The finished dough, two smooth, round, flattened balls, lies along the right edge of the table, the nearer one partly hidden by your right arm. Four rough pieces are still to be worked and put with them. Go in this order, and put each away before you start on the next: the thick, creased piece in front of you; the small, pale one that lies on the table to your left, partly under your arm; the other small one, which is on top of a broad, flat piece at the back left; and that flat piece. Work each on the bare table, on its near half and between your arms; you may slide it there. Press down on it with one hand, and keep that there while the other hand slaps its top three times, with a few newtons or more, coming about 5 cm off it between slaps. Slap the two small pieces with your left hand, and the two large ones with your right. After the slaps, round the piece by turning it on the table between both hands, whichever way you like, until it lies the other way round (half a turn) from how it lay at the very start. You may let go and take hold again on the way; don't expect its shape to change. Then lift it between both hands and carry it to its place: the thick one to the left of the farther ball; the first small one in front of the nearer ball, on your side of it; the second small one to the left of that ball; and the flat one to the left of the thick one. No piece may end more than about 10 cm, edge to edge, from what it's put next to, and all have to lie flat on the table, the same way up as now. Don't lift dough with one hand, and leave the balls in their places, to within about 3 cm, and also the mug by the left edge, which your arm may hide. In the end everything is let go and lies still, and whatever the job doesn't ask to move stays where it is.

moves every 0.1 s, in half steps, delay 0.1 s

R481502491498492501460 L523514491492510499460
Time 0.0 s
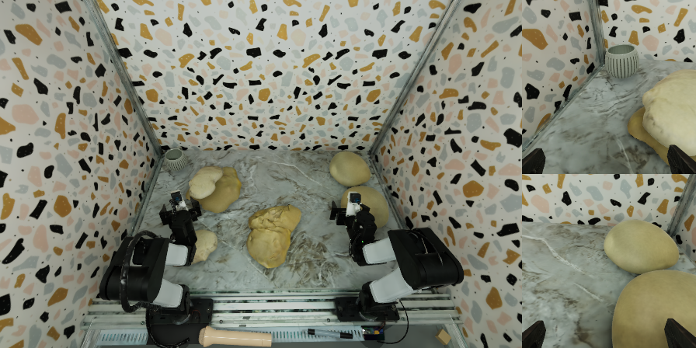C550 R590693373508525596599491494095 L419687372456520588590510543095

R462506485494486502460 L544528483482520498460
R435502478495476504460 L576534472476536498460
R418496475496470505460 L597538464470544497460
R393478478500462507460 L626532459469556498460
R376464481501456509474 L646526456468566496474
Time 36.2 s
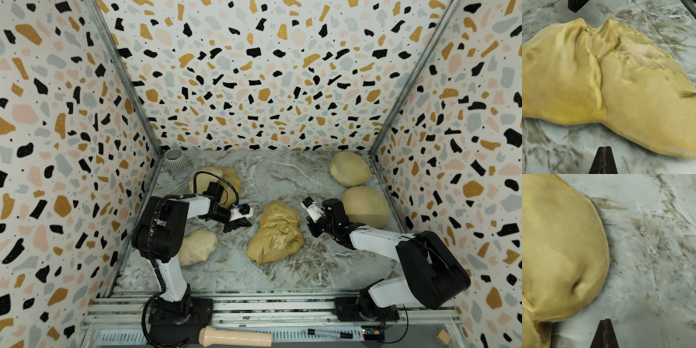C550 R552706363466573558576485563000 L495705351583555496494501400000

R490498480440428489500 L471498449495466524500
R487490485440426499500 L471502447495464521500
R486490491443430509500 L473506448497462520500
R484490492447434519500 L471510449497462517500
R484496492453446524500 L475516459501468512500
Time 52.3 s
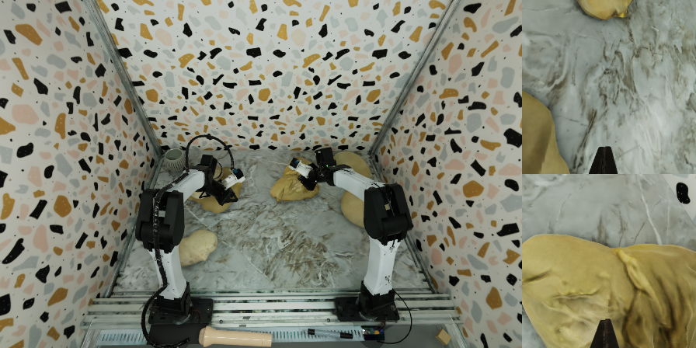C550 R543697405457575550550474583000 L477700377558580512554473420000

R379452422516510516500 L370532399452432522500
R381456423516510518500 L372532398451430521500
R381458423514510519500 L374534394451428521500
R381458423514508522500 L377536391450426519500
R381458423514508522500 L379536387448422517500
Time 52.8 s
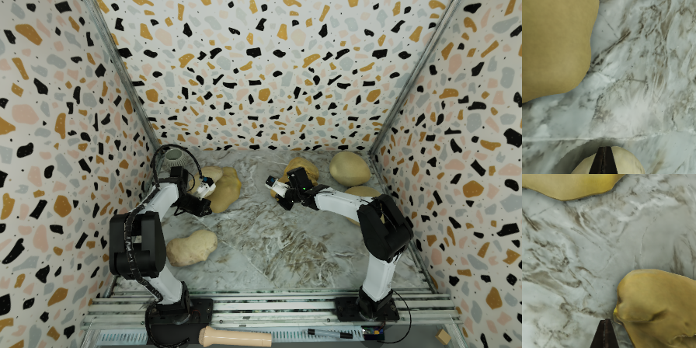C550 R517698382453574549550477584000 L452699362544588517584466458000

R379474422511508522500 L382534388449420515500
R379490422506508523500 L384534387447416511500
R372480425507510527500 L387532384447414509500
R366474427507510530500 L389532383447412506500
R372480429505510528500 L392526395452416505500
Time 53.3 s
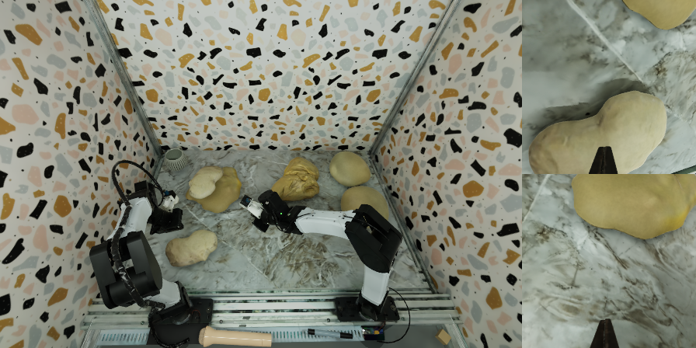C550 R492700360445569547549481585000 L426699346528594519594469516000

R376476434505508528500 L396520407457420502500
R392470452505508528500 L418528421460436499500
R407470463506508525500 L433534435465448496500
R430476482506506523500 L459546450469466495500
R445484493507504517500 L478554456474478494500
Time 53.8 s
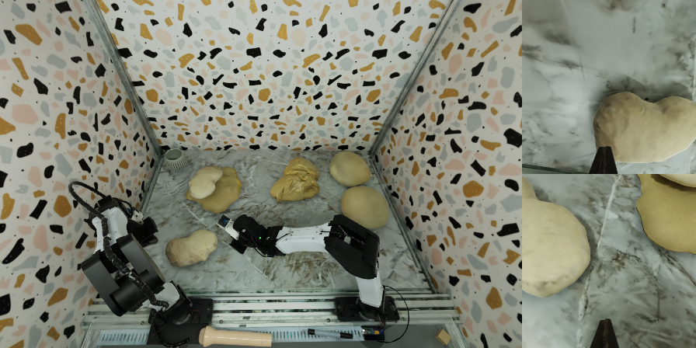C550 R472704343439566544549487586000 L406700334519597516576475560000

R465478506508504514500 L492542469481490494500
R478468514508504511500 L501532474485496496500
R480460517508504511500 L505528476484498494500
R480458517508504511500 L507530475484500494500
R480458517508504511500 L507530475484500494500
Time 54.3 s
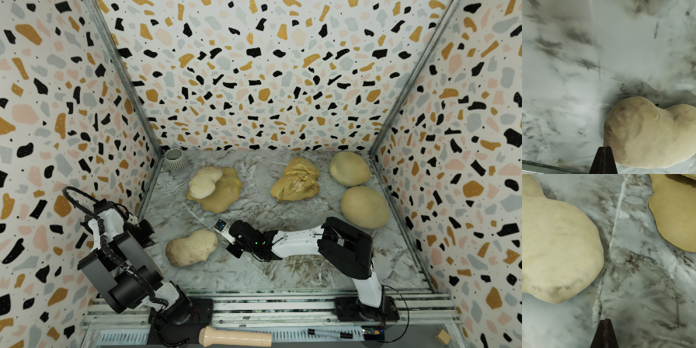C550 R470707341439565544549487586000 L404702333518597515572477565000

R479458515508504511500 L507530475484500494500
R479460515508504511500 L507530475484500494500
R481460514508502511500 L507528475484500494500
R484466512507502510500 L506528478485500493500
R489476508506502508500 L507522483489498495500
R494482505505500506500 L503510488493498497500
R495486504 L501502494
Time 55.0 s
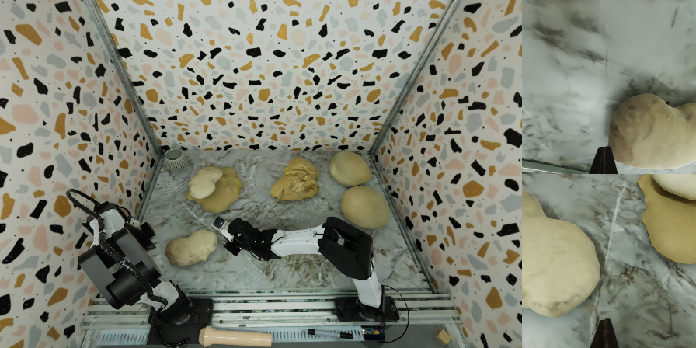C550 R468703343437562547551487585000 L405705330520598509572479566000

R497490500
R500494500
R500496500
hold
hold
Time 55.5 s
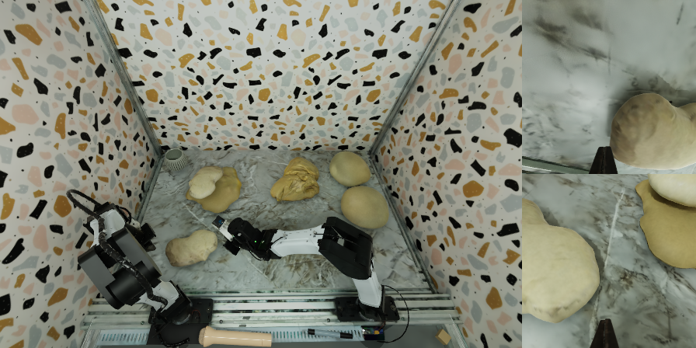C550 R467702343436560548551487585000 L405705329520598508572480567000

hold
hold
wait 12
R495512496498498501500 L500508507504504502500
R487522492498494501500 L502518513508506504500
R491544491499494498500 L505536514510506503500
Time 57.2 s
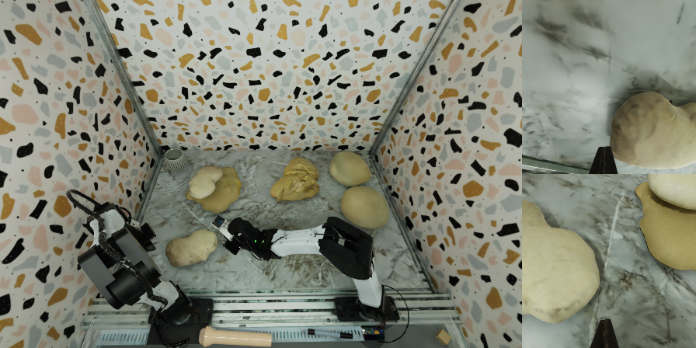C550 R467701343435560548551487585000 L404705330519598508572480567000

R497566490499494496500 L511554512507506500500
R502588489497494492500 L512560506504506499500
R505608486495496486500 L509560506504506499500
R508610487494496485500 L511554505503506500500
R509602486495496486500 L511550502503508500500
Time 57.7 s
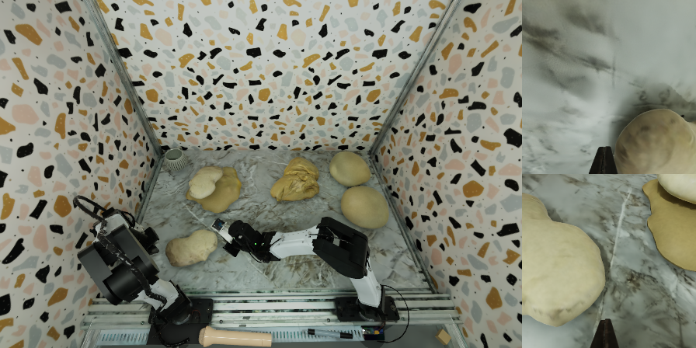C550 R466707343434559546549487586000 L405714330520597510571479567000

R511588485495498486500 L513540501503508500500
R511578487493498487500 L513530498500508500500
R495560494497500492500 L524518495498510497500
R480548500498504497500 L533512494495514496500
R479554495497504492500 L539512492492518496500
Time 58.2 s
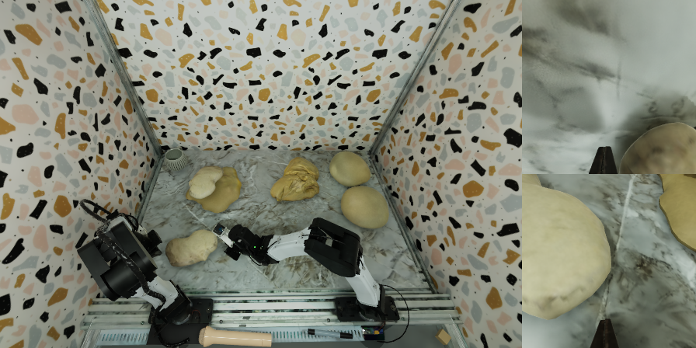C550 R466714342435562545547487587000 L406718330520597509572478566000

R481556491495504489500 L541514488490520497500
R485548489495502489500 L541512485491516494500
R487544489494502492500 L540512484491514491500
R480532482494498499500 L550510484492512486500
R468520476494492505500 L562508483495512479500
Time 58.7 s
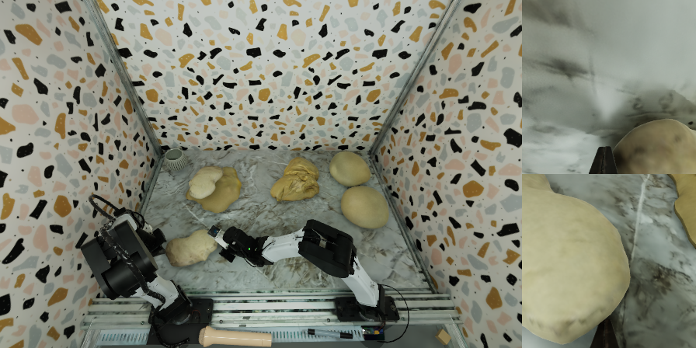C550 R462715341434561544546487588000 L409718331521598507576480561000

R451500463495486514500 L575504481495510469500
R436480455495480524500 L591500479495508462500
R438480456494480522500 L588500478495508462500
R440482457495482521500 L588500478495508462500
R440482457495482521500 L587500477495508462500
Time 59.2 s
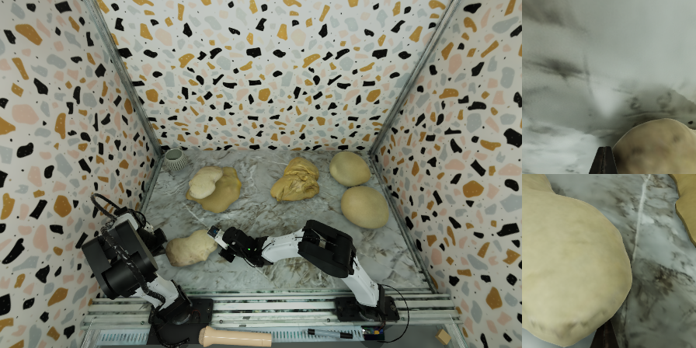C550 R461715340434561543546488588000 L410718331520598506577480560000

R441482459495482521500 L585500478495508462500
R441482459495482521500 L585500478495508462500
R441482459495482521500 L585500478495508462500
R442482461495482521500 L585500478495508462500
R444480459497482520500 L585500478495508462500
R444480459497482520500 L585500478495508462500
R444454477503482525500 L604498470492508451500
R443428492508482531500 L624494463488508442500
R459432490507482530500 L625488472494510447500
R473436487504484529500 L623484483500512453500
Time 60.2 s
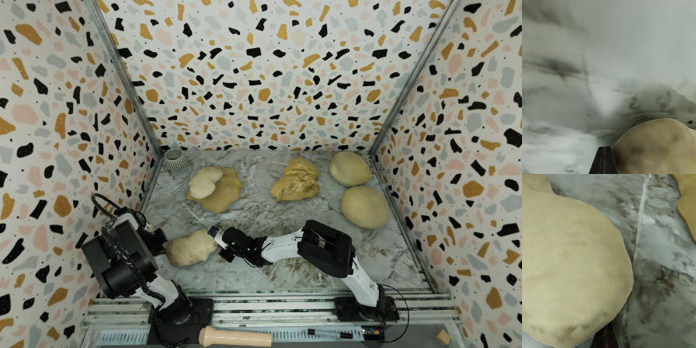C550 R461716340434561543546488588000 L410718331521598506577480560000

R492438486502484530500 L635484489504518455500
R507438483501484532500 L646484493506522456500
R521436485501484532500 L656484498508528457500
R529436489501486532500 L662484502511532460500
R534436493502486530500 L664486505512536459500
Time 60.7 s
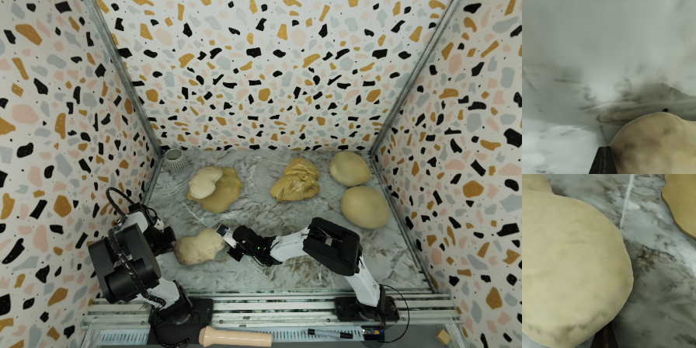C550 R470716341432560542547491588000 L419717334520598506585480549000

R539436499502490530500 L664494502511540460500
R542438504504492529500 L663498503510542459500
R500500500500500500500 L500500500500500500500
R500500500500500500500 L500500500500500500500
R483498497 L486502488496490495500
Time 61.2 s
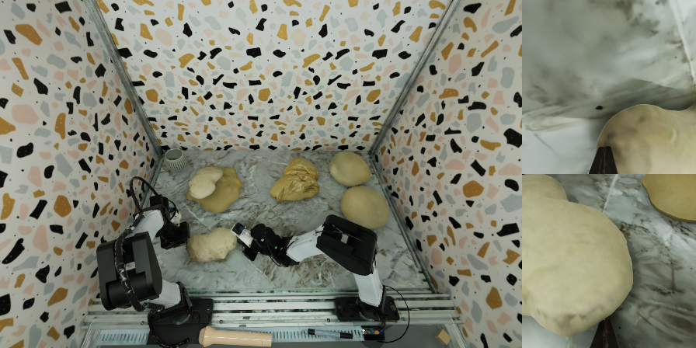C550 R480714341429558540547496588000 L429715338519598509592479534000

R494502495 L502500496
R499508496 L507500500
R500510497 L507500503
R502510496 L507500503
R502510496 L505500504
R500516490498496497500 L510504497499504496500
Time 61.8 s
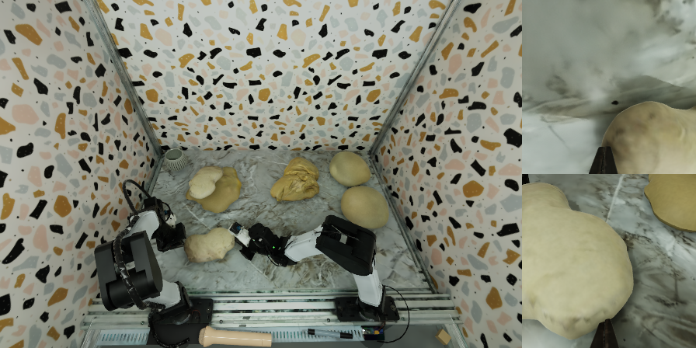C550 R478713341428557540546495589000 L427715337521597508590478538000

R500522483496494498500 L515506494498504494500
R486508478497490502500 L527506490496506488500
R473492473497486510500 L537504486496506484500
R463478470499484516500 L546502482495506479500
R454464467500480520500 L555500480493508473500
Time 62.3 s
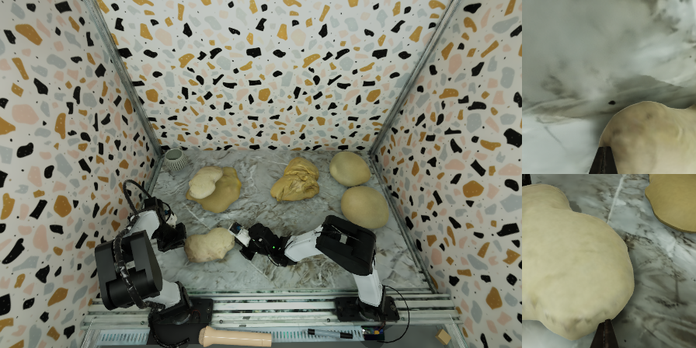C550 R478713341428556540546496589000 L428715337522597508590477538000

R454466467501482519500 L554500479493506473500
R455468468500482517500 L552500480494506475500
R457468467500482517500 L552500480494506475500
R458470469500482517500 L552500480494506475500
R458470469500482517500 L552500480494506475500
R458470469500482517500 L552500480494506475500
R458470469500482517500 L552500480494506475500
R458470469500482517500 L552500480494506475500
R479490481500490507500 L532502487495506486500
R498512494499498498500 L513504493498504497500
R513510501504504495500 L493502483494492499500
R527508507507508490500 L474500474494480502500
R533510511509512489500 L463498473494472502500
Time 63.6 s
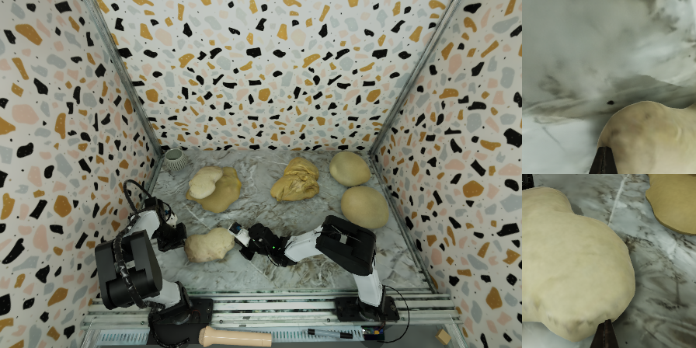C550 R478712341427555540546495589000 L428715337522597508589476538000

R537510513509514486500 L460496475495470504500
R537510513510516483500 L478512486495484504500
R537508513512516482500 L494528495495496504500
R539510514510516480500 L502538496495502504500
R542514514508516480500 L503544493494502505500
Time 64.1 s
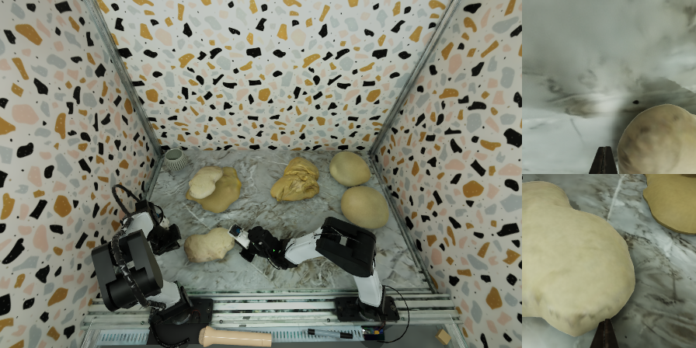C550 R479712340429555544547490588000 L423716335522597509584477549000

R544520513505514479500 L502538489494502505500
R543522511503514480500 L502532486494500505500
R521526515503514488500 L509522489495504504500
R498530518504514495500 L516514488494508502500
R493540517503512493500 L523512488494512502500
